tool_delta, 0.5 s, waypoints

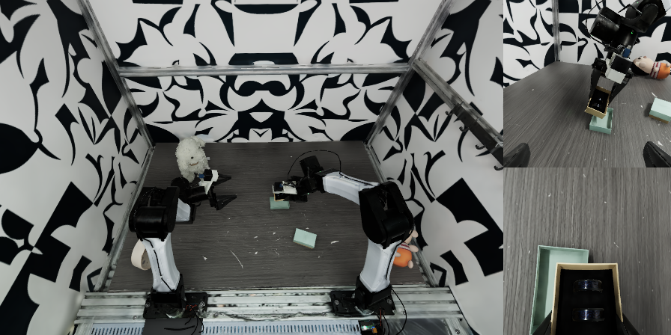R 146 830 522, -53 82 22, -6 -30 95, 46. L -78 745 500, 96 0 27, 27 -4 -96, 90. Camera 886, 0 78 63, 100 0 0

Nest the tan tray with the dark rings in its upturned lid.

R499491511504501501498 L500500500500500500501
